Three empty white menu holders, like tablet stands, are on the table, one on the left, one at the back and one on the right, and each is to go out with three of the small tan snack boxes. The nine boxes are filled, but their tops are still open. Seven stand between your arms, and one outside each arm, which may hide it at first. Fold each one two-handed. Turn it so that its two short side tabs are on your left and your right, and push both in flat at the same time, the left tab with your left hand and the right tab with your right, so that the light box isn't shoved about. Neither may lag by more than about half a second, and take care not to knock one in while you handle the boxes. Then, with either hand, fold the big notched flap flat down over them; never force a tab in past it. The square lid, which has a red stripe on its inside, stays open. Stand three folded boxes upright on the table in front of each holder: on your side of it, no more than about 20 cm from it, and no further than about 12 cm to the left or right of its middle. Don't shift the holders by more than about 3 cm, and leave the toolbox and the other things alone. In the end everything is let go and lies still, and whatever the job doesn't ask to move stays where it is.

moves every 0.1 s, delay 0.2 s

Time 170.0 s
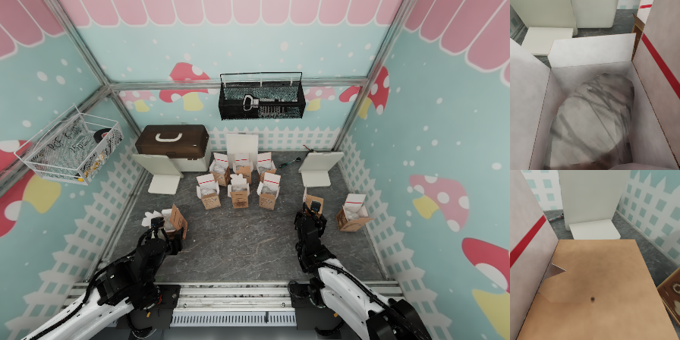C550 R562677339539536585592494460069 L418675319502550587600500498071

R544489524509529502500 L549482502509536495490
R535490518508523501500 L542483502509530494490
R535493517506523500500 L542480501511531494490
R536497517503525499500 L544478500512533493490
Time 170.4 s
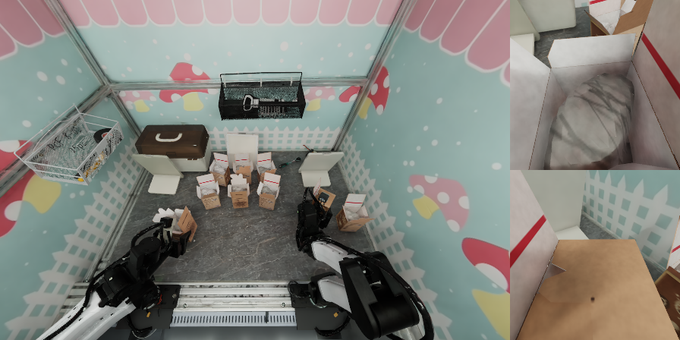C550 R574677347560535572578495437069 L426676319523551583596500473071

R531498514502521499500 L538477501511528493490
R533499514500523498500 L539474500512530494490
R536501513499526497500 L542470499514533494490
R531501510498522497500 L536468501514528493490
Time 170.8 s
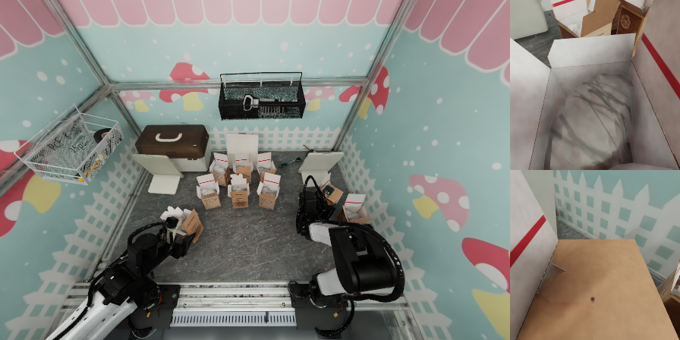C550 R583678353573534560565496424069 L432676318539551577589500454071

R531501510498524497500 L538462501517530492490
R532501509498526497500 L541455501519533492490
R532501516500527497500 L543456501519537492490
R528501513501525496500 L545459499519539492490
